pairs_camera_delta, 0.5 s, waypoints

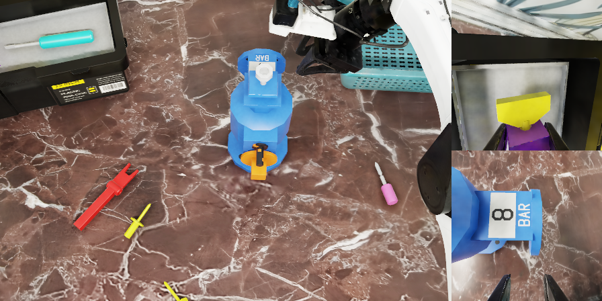R 122 -140 851, -54 31 78, 5 -91 40, 35. L -438 -157 874, -27 17 95, -24 -97 10, 38. Camera 857, -1 -41 -91

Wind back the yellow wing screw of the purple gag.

R: position x=+0 y=+0 z=+0 rotation rx=-0.1 ry=+0.1 rz=+0.1 grip=-1 | L: position x=+0 y=-4 z=-12 rotation rx=-0.2 ry=-0.2 rz=-0.2 grip=-38
